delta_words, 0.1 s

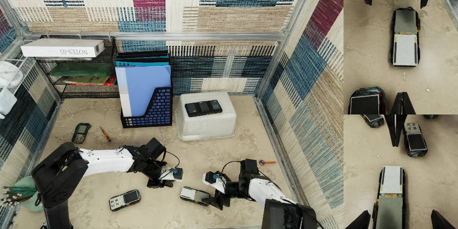R 146 820 295, -76 61 21, 27 0 96, 79. L 3 834 323, 61 77 -18, -25 -3 -97, 0. Camera 879, 1 77 64, 100 -1 0

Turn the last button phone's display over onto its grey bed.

R right 6 up 4 near 14 ccw 1 tipleft 2 open 1 L right 8 up 11 near 2 tipaway 1
